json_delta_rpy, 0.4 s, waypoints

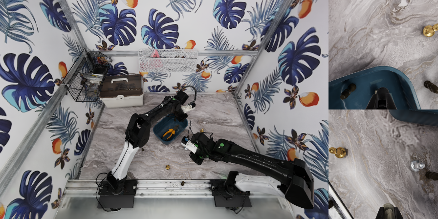R 150 -101 114, 25 35 -90, 81 -59 0, 11. L 405 -76 112, 20 -39 -90, -89 -46 0, 11. Camera -140 47 875, 63 1 -78, 0 -100 -1

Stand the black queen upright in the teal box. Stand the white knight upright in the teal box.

{"right": {"position": {"x": -0.2, "y": 0.5, "z": -2.8}, "rotation": {"roll": 0.0, "pitch": 0.0, "yaw": -0.5}, "grip": 0.00}, "left": {"position": {"x": -0.4, "y": -2.0, "z": -18.7}, "rotation": {"roll": 0.1, "pitch": 0.1, "yaw": -0.1}, "grip": 0.00}}
